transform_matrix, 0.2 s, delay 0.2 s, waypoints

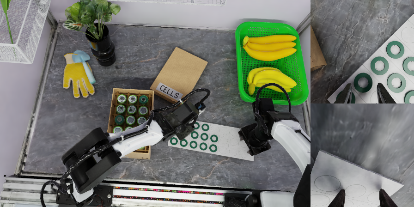R 212 -295 19, -11 1 -99, -91 -41 9, 50. L 282 -57 35, 31 -41 -86, -79 -62 1, 37. Camera 43 53 901, 34 2 -94, 6 -100 0
right matrix: 0.408 -0.906 -0.111 0.212 -0.911 -0.412 0.015 -0.295 -0.059 0.095 -0.994 0.019; gripper: 0.050
left matrix: 0.530 -0.788 0.313 0.282 -0.673 -0.616 -0.410 -0.057 0.515 0.007 -0.857 0.035; gripper: 0.037

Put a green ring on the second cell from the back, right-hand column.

right matrix: 0.401 -0.909 -0.110 0.213 -0.915 -0.404 0.006 -0.297 -0.050 0.099 -0.994 0.016
left matrix: 0.541 -0.788 0.293 0.281 -0.688 -0.616 -0.383 -0.055 0.483 0.005 -0.876 0.020; gripper: 0.038
